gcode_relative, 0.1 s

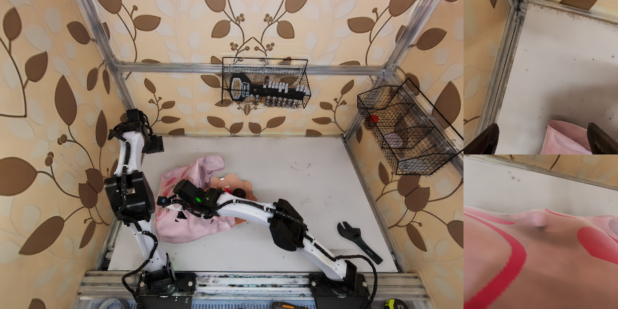R 261 296 90, 26 64 -72, 95 -6 29, 78. L 478 429 188, 44 11 -89, 25 -97 0, 86. Camera -140 83 917, 63 -1 -77, 0 -100 1

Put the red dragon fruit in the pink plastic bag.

T1 G91 G1 X0.0 Y4.7 Z-1.0 A0.2 B-0.1 C0.1 S73.4
T2 G91 G1 X0.0 Y0.0 Z0.0 A0.0 B0.0 C0.0 S86.1
